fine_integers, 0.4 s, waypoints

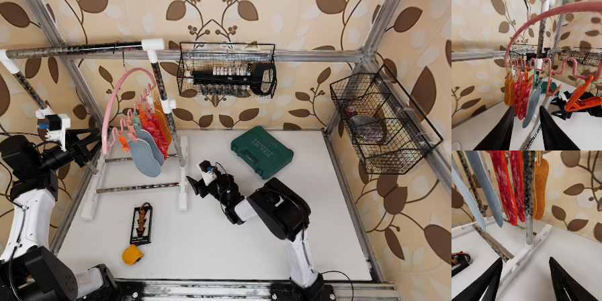R 394 57 125, 69 72 -10, 72 -70 -1, 70. L 350 316 381, 73 -68 -2, -68 -73 4, 40. Camera -120 -65 887, 64 1 -77, 1 -100 0
39441,5677,12532,-18525,-7749,-16611,7027,35020,31616,38089,18076,-6694,17388,3994

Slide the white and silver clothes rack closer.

40535,7480,12549,-18373,-7934,-16637,7020,34782,31240,39342,17695,-7159,17529,3998
